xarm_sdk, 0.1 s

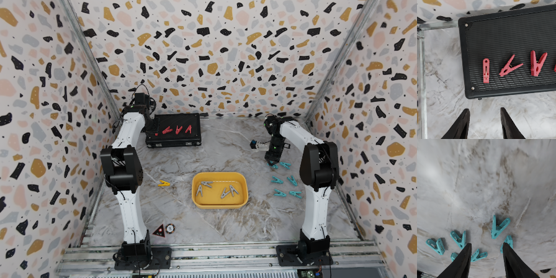R 399 -259 66, -7 -9 -99, 89 -46 -2, 41. L 529 330 155, 47 1 -88, -4 -100 -4, 41. Camera -134 80 879, 64 -3 -77, -2 -100 2
right.set_servo_cartesian([398.6, -258.6, 66.5, -178.8, 6.6, 62.6])
right.set_gripper_position(370)
left.set_servo_cartesian([528.8, 329.6, 154.7, -177.6, -28.1, -3.3])
left.set_gripper_position(372)

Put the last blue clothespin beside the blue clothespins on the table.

right.set_servo_cartesian([377.5, -260.5, 107.0, -178.9, 6.4, 63.2])
right.set_gripper_position(378)
left.set_servo_cartesian([528.6, 329.6, 154.5, -177.6, -28.1, -3.3])
left.set_gripper_position(382)
